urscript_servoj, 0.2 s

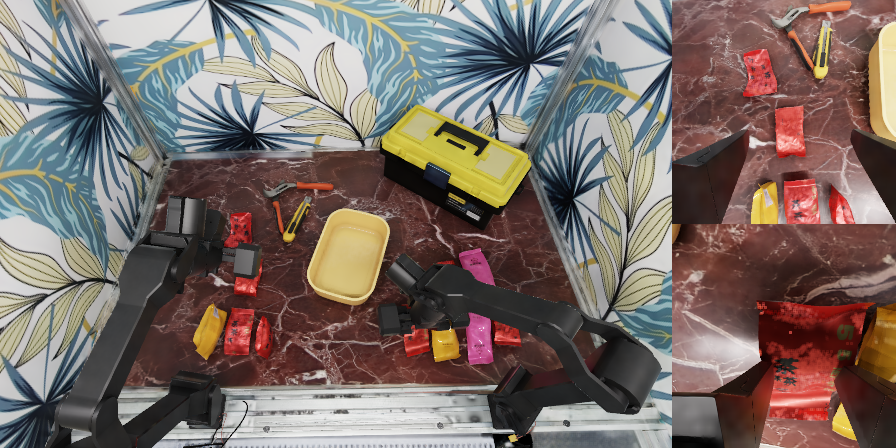R joints 45 84 44 -45 0 38, 171 -135 36, 7 7 -100, 11 -99 -6, 36. L joints -9 60 58 -53 0 1, 269 264 202, 56 -9 -82, -17 -99 -1, 76. Camera -109 24 869, 55 2 -83, 0 -100 -2
servoj([0.7787, 1.4590, 0.7767, -0.7934, -0.0011, 0.6675]) # right
rq_move(148) # right
servoj([-0.1506, 1.0465, 1.0182, -0.9322, 0.0018, 0.0224]) # left
rq_move(31) # left

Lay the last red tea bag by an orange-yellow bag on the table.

rq_move(48) # right
rq_move(29) # left
